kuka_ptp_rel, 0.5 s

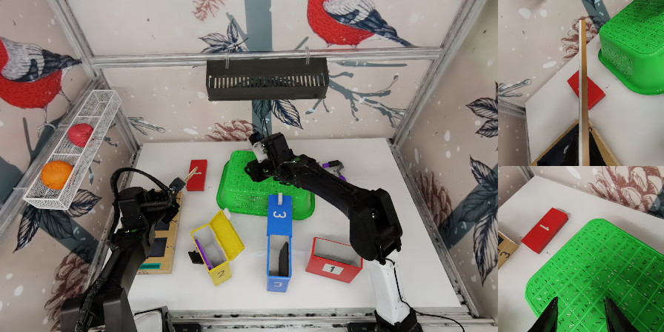R joints 35 124 106 -22 -8 6, 486 53 155, 54 53 -65, 58 -80 -18, 42. L joints 11 70 35 7 25 46, 375 303 170, 86 -25 -44, -47 -73 -50, 5. Camera -109 48 894, 63 2 -78, 0 -100 -3

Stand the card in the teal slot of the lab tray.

R: PTP_REL {A1 0.00, A2 0.00, A3 0.00, A4 -0.08, A5 0.00, A6 0.00}
R: GRIP(42.2)
L: PTP_REL {A1 -6.06, A2 -7.98, A3 8.22, A4 -31.73, A5 -25.02, A6 -43.49}
L: GRIP(0.0)
